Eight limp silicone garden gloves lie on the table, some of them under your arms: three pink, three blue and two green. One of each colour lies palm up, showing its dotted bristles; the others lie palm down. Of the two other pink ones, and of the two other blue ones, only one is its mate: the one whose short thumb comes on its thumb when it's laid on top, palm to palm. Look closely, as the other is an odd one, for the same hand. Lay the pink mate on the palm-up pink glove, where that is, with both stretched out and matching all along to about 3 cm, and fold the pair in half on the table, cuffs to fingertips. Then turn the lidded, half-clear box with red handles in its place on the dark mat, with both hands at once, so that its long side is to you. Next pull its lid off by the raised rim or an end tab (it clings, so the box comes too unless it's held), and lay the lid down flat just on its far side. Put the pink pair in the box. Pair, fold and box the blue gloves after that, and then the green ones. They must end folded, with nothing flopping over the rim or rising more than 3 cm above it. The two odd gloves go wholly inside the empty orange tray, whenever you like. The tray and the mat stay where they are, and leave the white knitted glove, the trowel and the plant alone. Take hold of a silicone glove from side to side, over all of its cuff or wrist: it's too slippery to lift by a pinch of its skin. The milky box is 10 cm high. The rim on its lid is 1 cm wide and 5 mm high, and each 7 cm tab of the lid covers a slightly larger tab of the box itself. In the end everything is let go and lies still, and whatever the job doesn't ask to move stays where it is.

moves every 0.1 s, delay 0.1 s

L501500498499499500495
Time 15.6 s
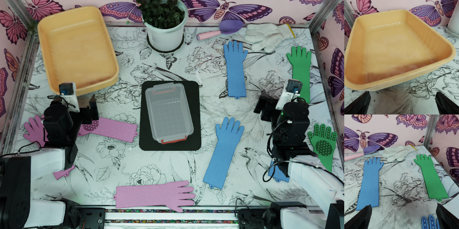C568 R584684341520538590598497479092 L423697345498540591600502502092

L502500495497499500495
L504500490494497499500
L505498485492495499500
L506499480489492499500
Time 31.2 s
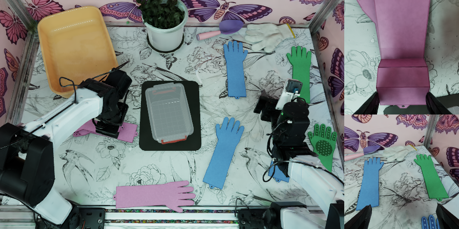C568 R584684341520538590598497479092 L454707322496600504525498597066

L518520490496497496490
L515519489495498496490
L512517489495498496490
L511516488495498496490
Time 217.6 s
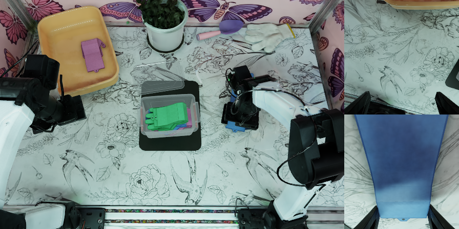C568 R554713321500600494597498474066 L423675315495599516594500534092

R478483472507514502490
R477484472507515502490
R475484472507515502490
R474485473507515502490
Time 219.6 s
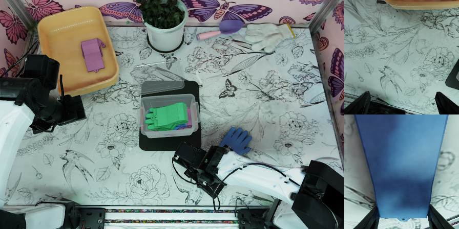C568 R524715276500600499575499434066 L423675315495599516594500534092

R490496497502504502490
R490496497502504502490
R488497496502503502490
R490497497
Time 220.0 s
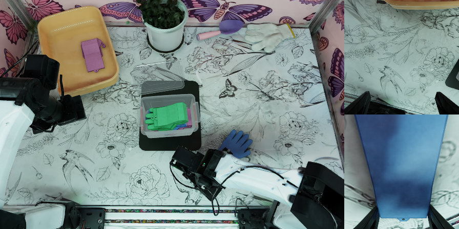C568 R523715275501600501572500431066 L423675315495599516594500534092

R490496498
R491496498500499503521
R491496498500499503521
R491497499500499503516
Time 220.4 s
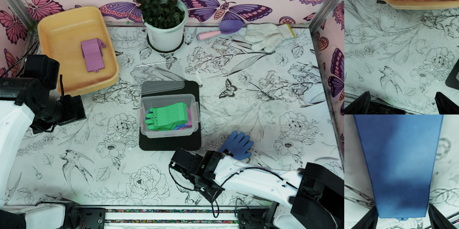C568 R524715274503600500571498430077 L423675315495599516594500534092

R485498504502499505500
R485498504502499505500
R485498504502499505500
R485498504502499505500
R485498504502499505500
R485498504502499505500
R485498504502499505500
R485498504502499505500
R485498504502499505500
R485498504502499505500
R485498504502499505500
R485498504502499505500
R485498504502499505500
R485498504502499505500
R485498504502499505500
R485498504502499505500
R485493504502499505500 L506501499500501500495
R485489504502499505500 L512502498500503500495
R489480506502499505500 L525505494500507500500
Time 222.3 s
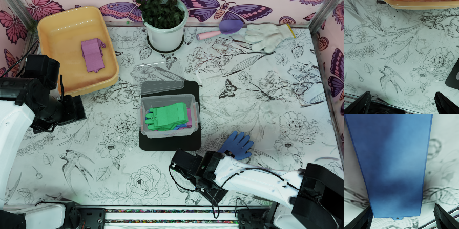C568 R525715273504600499571497430085 L425675315495599516595500532088

R494471509502499505500 L535508491499509500500
R496471509503499504500 L528507492500507500500
R506467511503499503500 L529506494501506500500
R514467514504499502500 L531506494502506500500
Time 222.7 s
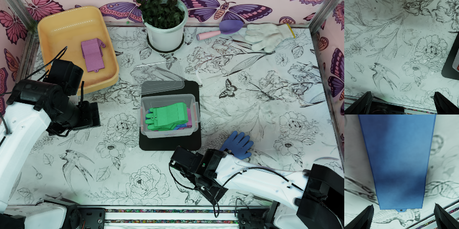C568 R524711274501600499571498430085 L435678312497599513598500521088

R520465517504499502500 L538507493501508500500
R525465520505498501500 L542508493501510500500
R530466522505497500500 L540509494501509500500
R534468523506496499500 L540512494500509500500
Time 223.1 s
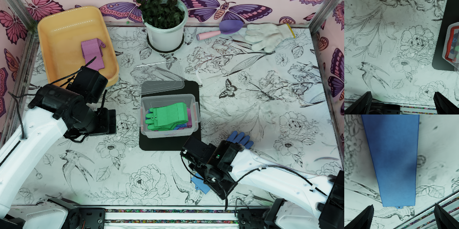C568 R530706278500600499569499428085 L447679309499599514600500509088

R536469524506495499500 L540514494500508501500
R536469524507494499500 L541514494500509501500
R537470524507494498500 L541512495500509501500
R537469524507494498506 L541510497501509500500
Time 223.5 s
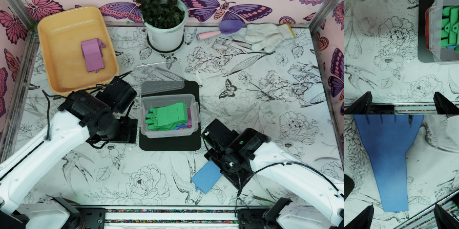C568 R541700284501600501568500427085 L461683305500599512600500495088

R537469525507494498506 L543508498502509500500
R537469525507494498500 L546505500503509499500
R537469524507493497500 L547505499503509498500
R537469523508493497500 L546506499502509498500
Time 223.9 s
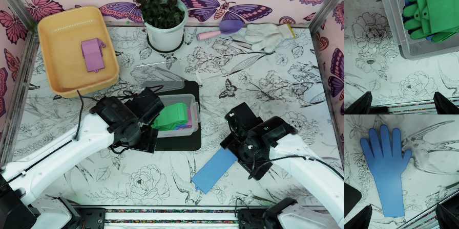C568 R554695292501600503568501426091 L476687301501599510598501480088

R537468523508493497500 L545507498502509499500
R538468523508493497500 L546507498501510499500
R538468524508493497500 L547507497501510499500
R538468524507493496500 L547507496501511499500
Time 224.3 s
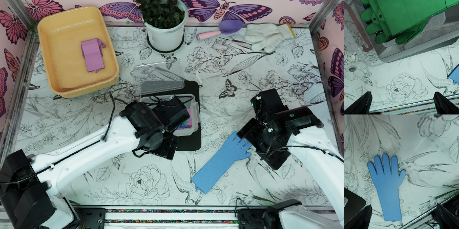C568 R565689298502600506568503427091 L490689299502599510595501468088

R538469523507493496500 L547507494501511499500
R538471523506493495500 L547508493500512499500
R539471522506494495500 L546509493500512499500
R535472520506494495500 L546509493499513499500
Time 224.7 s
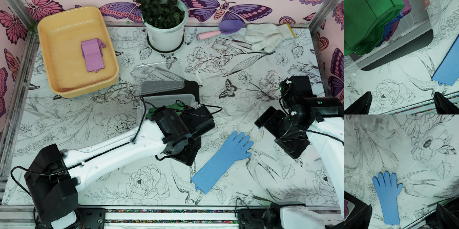C568 R577684305503600509569504428091 L505692297504599510590501456088

R533473519506494496500 L546510492499513499500
R529474517505494496500 L544509491499513500500
R523477514505495496500 L541510489498513501500
R517479511505495496500 L535510489498512502500
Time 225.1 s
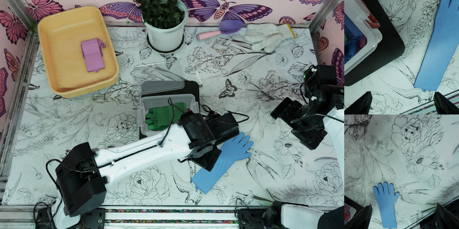C568 R586680310504599510570504429091 L520694295507599510584500445088

R512481508505496497500 L529509490498511502500
R510482507505497497500 L520508491498508502500
R508483506505498497500 L516507492498507502500
R505484505505498497500 L514507493498506502500
